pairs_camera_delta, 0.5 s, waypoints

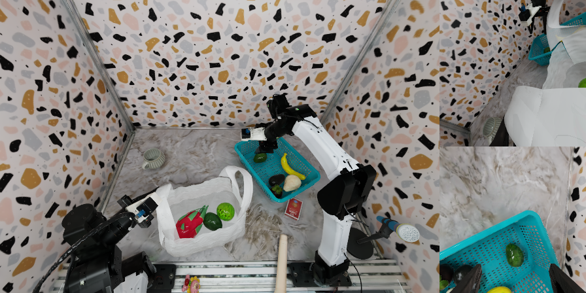R 152 -11 756, -41 36 84, -6 -93 37, 74. L -185 132 528, 53 -52 67, 61 78 12, 7. Camera 794, 1 -64 -77

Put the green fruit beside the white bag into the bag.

R: position x=+91 y=+17 z=+109 rotation rx=+3.4 ry=+2.0 rz=-20.2 grip=+1 | L: position x=+0 y=+0 z=+0 rotation rx=+0.0 ry=+0.1 rz=+0.0 grip=-7
